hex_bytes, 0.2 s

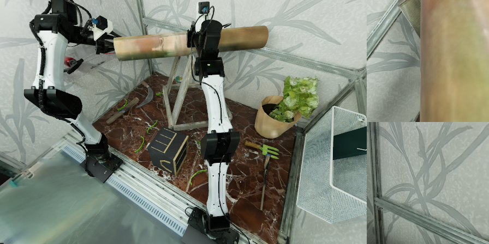R 50 249 685, -17 -20 96, 98 -2 17, 21. L -267 313 674, 83 37 40, 13 58 -80, 38. Camera 782, 0 78 62, 100 0 0

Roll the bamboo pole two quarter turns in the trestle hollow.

7F47FE80A800800800C9180D8018087F3803807975
